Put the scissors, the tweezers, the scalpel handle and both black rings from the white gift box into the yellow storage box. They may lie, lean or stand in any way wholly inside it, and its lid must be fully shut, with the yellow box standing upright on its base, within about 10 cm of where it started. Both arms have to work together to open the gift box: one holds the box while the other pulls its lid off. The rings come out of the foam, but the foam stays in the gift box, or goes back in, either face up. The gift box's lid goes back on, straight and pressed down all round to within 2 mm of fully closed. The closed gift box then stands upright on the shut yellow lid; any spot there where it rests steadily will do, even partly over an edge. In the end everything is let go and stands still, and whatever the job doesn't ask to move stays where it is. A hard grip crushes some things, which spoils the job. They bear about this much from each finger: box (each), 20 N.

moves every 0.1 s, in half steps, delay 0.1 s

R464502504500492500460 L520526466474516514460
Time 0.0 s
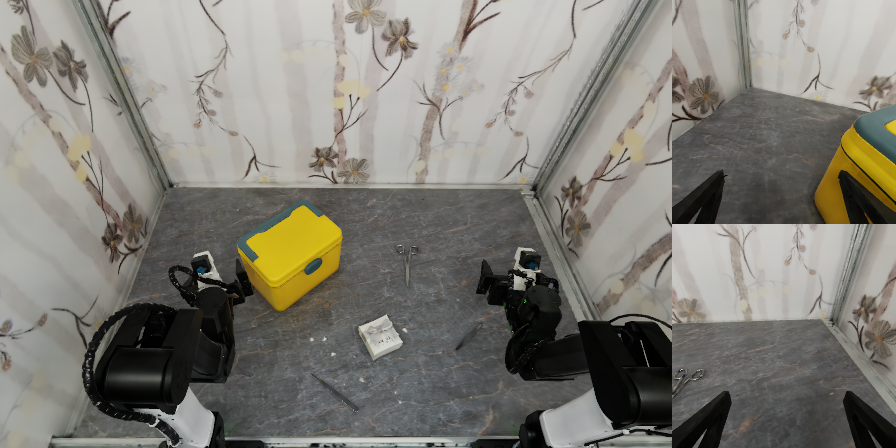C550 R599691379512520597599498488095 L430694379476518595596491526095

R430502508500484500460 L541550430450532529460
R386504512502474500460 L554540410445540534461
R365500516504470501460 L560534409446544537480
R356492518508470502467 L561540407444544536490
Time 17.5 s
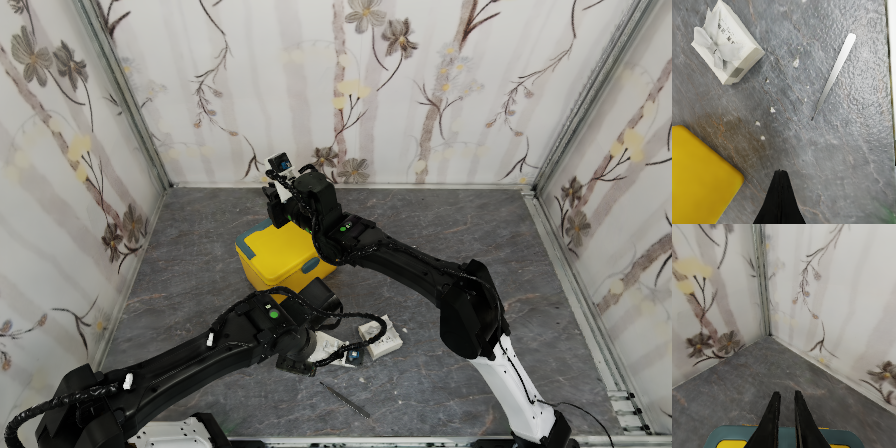C550 R462656405435522573575498566013 L489694330522595521475526407000

R505454497508500508500
R505456497506500508500
R505460497506500508500
R505462495505500505500
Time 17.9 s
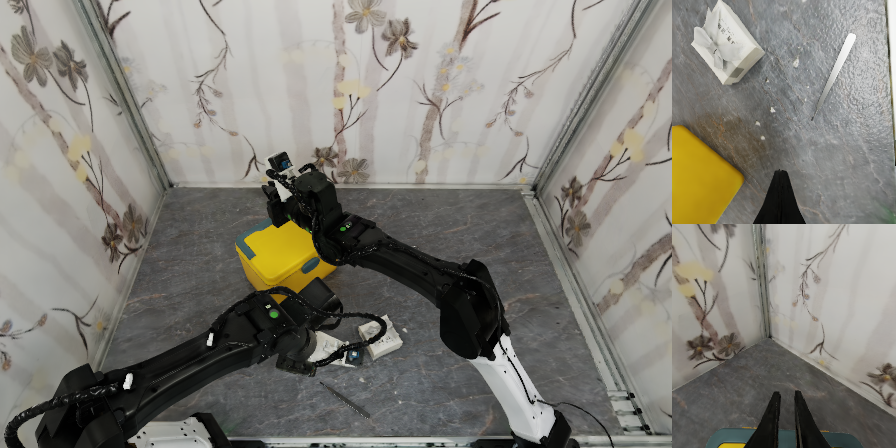C550 R462654405435520573575499566013 L489694330522595521475526407000

R505466497505500505500
R503478497
R502490499
R500504500
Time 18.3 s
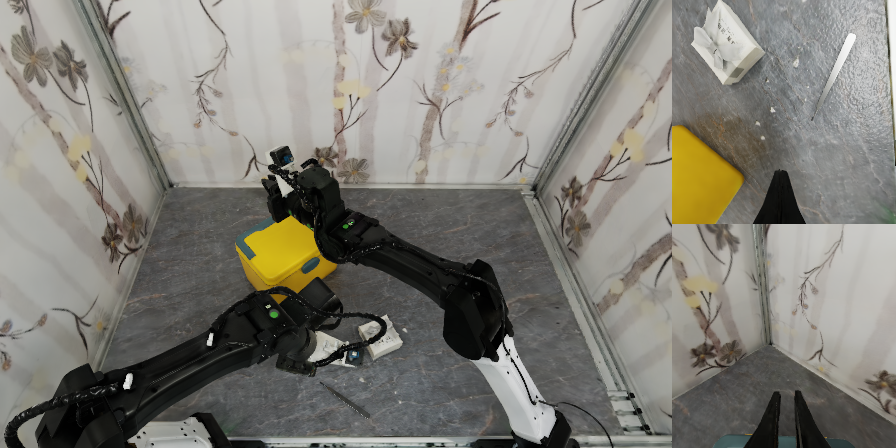C550 R463649405435516574575499566013 L489694330522595521475526407000

R500510502
R500510502
R498510501
R498510500
R498510500
R500510502
R500510502
R500510502
R498510500
R498510500
R500510502
R500510502
R500508502
R498508500
R498508500
R500506502
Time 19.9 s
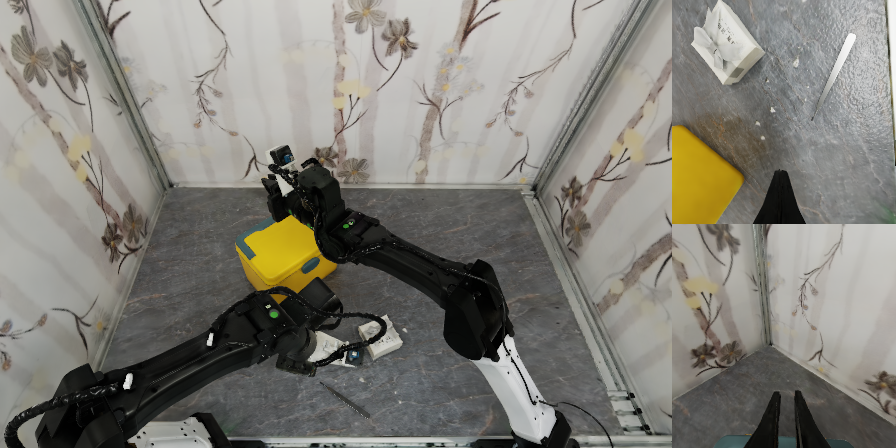C550 R463649405435516574575499566013 L489694330522595521475526407000

R500506502
R500506502
R498504500
R498504500
R500504502
R500504502
R500504502
R498504500
R498504500
R500504502
R520498478505500505500 L516492485506510493536
R542492454509500512500 L531484472511520486536
R574506419508500510500 L543476459517530479522
R592480396511502515500 L545480449519534480500
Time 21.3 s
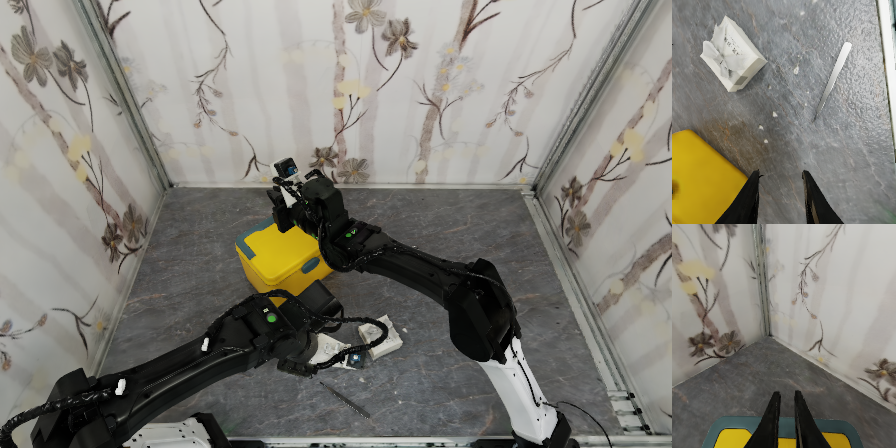C550 R467659402435522573575498566013 L491691328527593523471531409035

R600452382516502520500 L538490453514530483500
R600444382519502523500 L529496464511524486500
R595466393517504524500 L517502481508514494500
R590494404515504522500 L511506490505508497500
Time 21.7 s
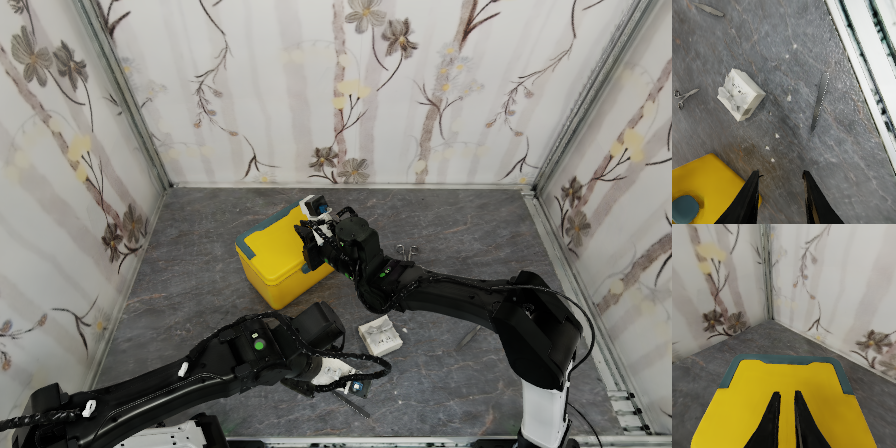C550 R482664383435522573574498567013 L497688321539588525461541417036

R565534433514504520500 L507508497
R545558457514504520500 L504510499
R521576482512504519500 L502510499
R507596496509504514500 L501510496
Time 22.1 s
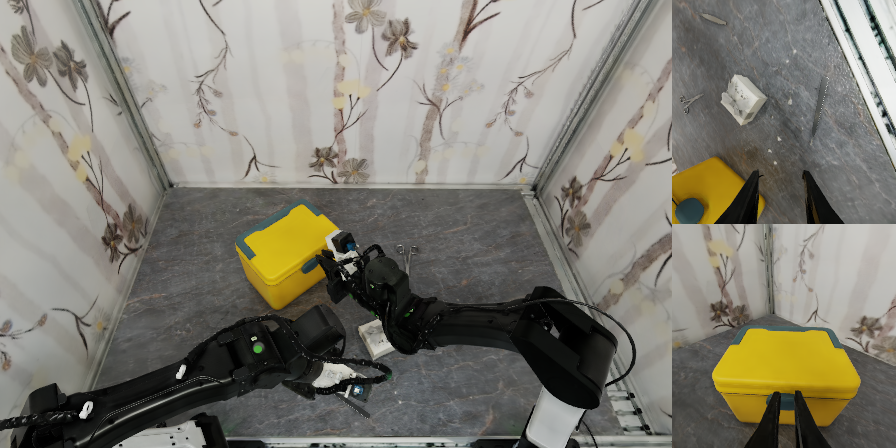C550 R492674372434517573574498567013 L498688321541588526460542418036

R502598499506504510500 L501508496
R505584497504504509500 L500506498
R506562493503502507500
R508556494501502504500
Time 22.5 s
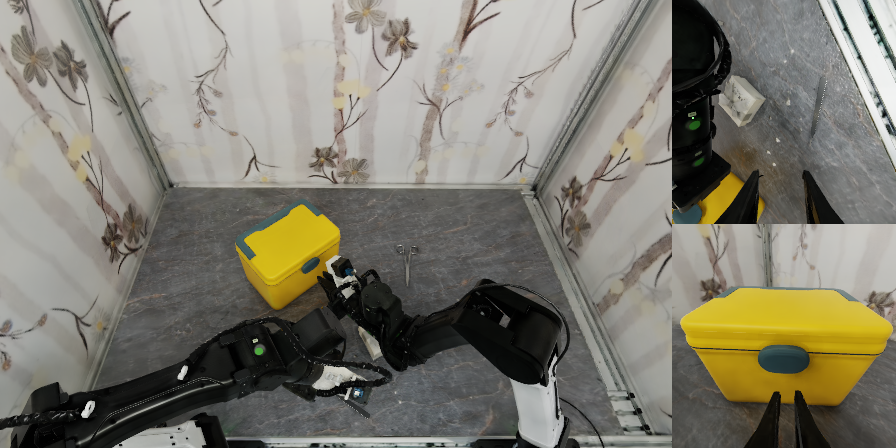C550 R492695372435519574575497567013 L498689320541588525459542419036

R510534492
R510516492
R510498492501502506500
R508494492501502506500
